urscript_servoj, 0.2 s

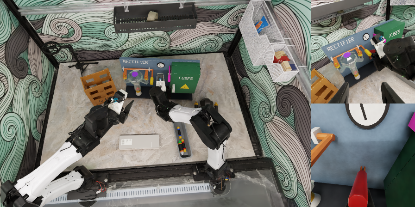R joints 38 109 59 25 39 15, 452 -84 134, 94 -6 -34, -6 -100 3, 5. L joints -43 58 47 -4 -10 8, 283 76 294, 80 -53 -27, -58 -79 -17, 49. Camera -103 -26 992, 46 -2 -89, -7 -100 -1
servoj([0.6653, 1.9058, 1.0211, 0.4378, 0.6803, 0.2668]) # right
rq_move(241) # right
servoj([-0.7532, 1.0115, 0.8133, -0.0780, -0.1664, 0.1343]) # left
rq_move(124) # left

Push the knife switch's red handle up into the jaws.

servoj([0.6662, 1.8796, 1.0265, 0.4612, 0.6813, 0.2601]) # right
rq_move(243) # right
rq_move(122) # left
